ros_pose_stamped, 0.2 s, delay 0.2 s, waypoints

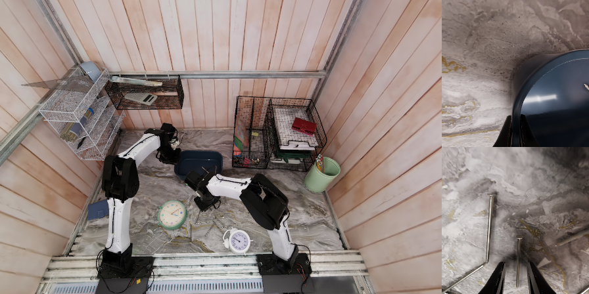R 245 0 14, 10 8 -99, 61 -79 0, 24. L 457 161 55, 10 -19 -98, -7 -98 19, 5. Camera -119 -63 882, 63 -1 -77, -2 -100 -1
right_pose: {position: {x: 0.2455, y: 0.0004, z: 0.0136}, orientation: {x: -0.944, y: -0.323, z: -0.062, w: 0.021}}
right_gripper: {position: 0.0238}
left_pose: {position: {x: 0.4571, y: 0.1606, z: 0.0551}, orientation: {x: 0.994, y: -0.028, z: 0.055, w: 0.095}}
left_gripper: {position: 0.0055}

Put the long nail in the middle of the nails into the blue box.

right_pose: {position: {x: 0.2418, y: -0.0031, z: 0.0075}, orientation: {x: -0.946, y: -0.320, z: -0.047, w: 0.014}}
right_gripper: {position: 0.0000}
left_pose: {position: {x: 0.4585, y: 0.1616, z: 0.0511}, orientation: {x: 0.995, y: -0.021, z: 0.052, w: 0.085}}
left_gripper: {position: 0.0000}
